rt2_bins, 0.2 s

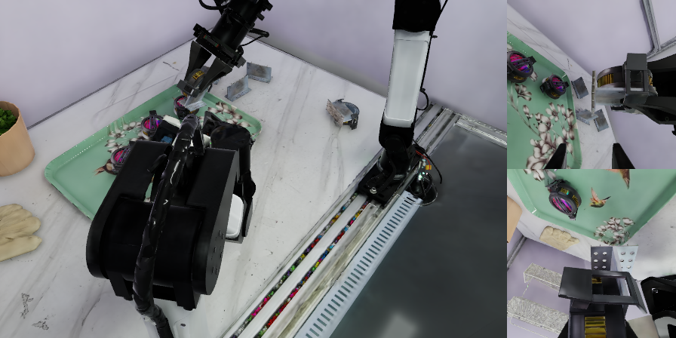R 349 -67 211, 14 73 -67, -92 -15 -35, 28. L 288 -23 166, 87 -48 -9, -22 -54 81, 29. Camera -127 331 648, 43 -51 -75, -76 -65 1

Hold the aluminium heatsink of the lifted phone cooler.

0 128 128 128 128 128 128 255 136 122 127 128 126 126 172
